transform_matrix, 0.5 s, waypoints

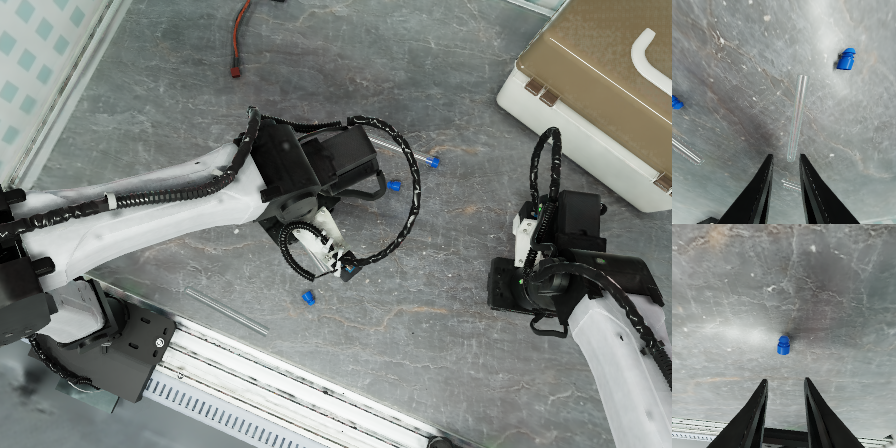R 270 -227 52, -1 0 -100, 24 -97 0, 34. L 248 90 74, -1 -1 -100, -89 45 1, 29. Camera 155 -5 751, 15 7 -99, 39 -92 0
right matrix: 0.971 0.237 -0.011 0.270 0.237 -0.971 -0.002 -0.227 -0.011 -0.001 -1.000 0.052; gripper: 0.034
left matrix: -0.454 -0.891 -0.014 0.248 -0.891 0.454 -0.010 0.090 0.016 0.008 -1.000 0.074; gripper: 0.029

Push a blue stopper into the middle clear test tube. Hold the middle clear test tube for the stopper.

right matrix: 0.971 0.237 -0.012 0.270 0.237 -0.971 -0.002 -0.227 -0.012 -0.001 -1.000 0.052
left matrix: -0.499 -0.867 -0.010 0.236 -0.867 0.498 0.018 0.099 -0.011 0.018 -1.000 0.068; gripper: 0.030
